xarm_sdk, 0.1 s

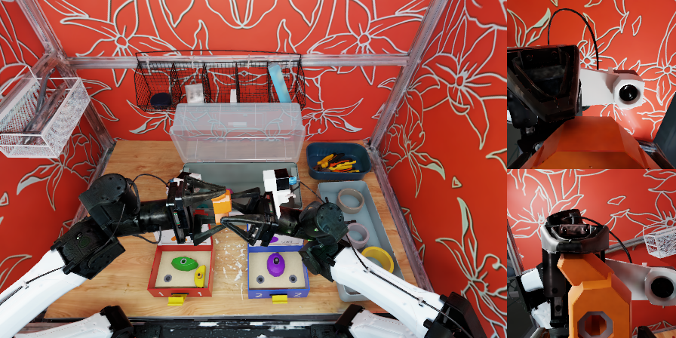R 161 -3 407, 3 94 35, 96 7 -27, 55. L 153 8 427, 14 -99 0, 25 3 97, 79. Camera -132 -56 877, 64 1 -76, 0 -100 -1
right.set_servo_cartesian([161.4, -2.6, 406.8, -38.1, -63.7, -50.6])
right.set_gripper_position(486)
left.set_servo_cartesian([152.8, 8.4, 426.7, 90.1, 14.9, 8.1])
left.set_gripper_position(704)

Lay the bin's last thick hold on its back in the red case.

right.set_servo_cartesian([170.6, 6.1, 414.7, -37.3, -63.9, -53.2])
right.set_gripper_position(493)
left.set_servo_cartesian([152.8, 8.4, 426.3, 90.1, 14.8, 8.0])
left.set_gripper_position(598)
